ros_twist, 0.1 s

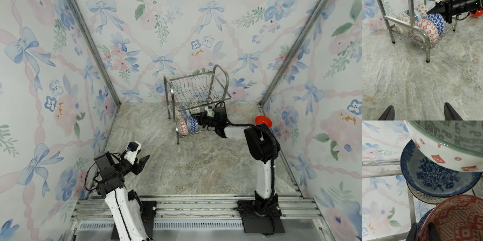R 495 4 146, 52 83 -22, -10 -20 -97, 12. L 203 265 208, 76 -51 -40, -56 -83 0, 55. Camera -125 87 877, 63 -1 -78, -1 -100 1

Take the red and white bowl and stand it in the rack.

right_twist: {linear: {x: 0.000, y: 0.000, z: 0.000}, angular: {x: 0.00, y: 0.00, z: 0.00}}
right_gripper: {position: 0.000}
left_twist: {linear: {x: 0.000, y: 0.000, z: 0.000}, angular: {x: 0.00, y: 0.00, z: 0.00}}
left_gripper: {position: 0.056}
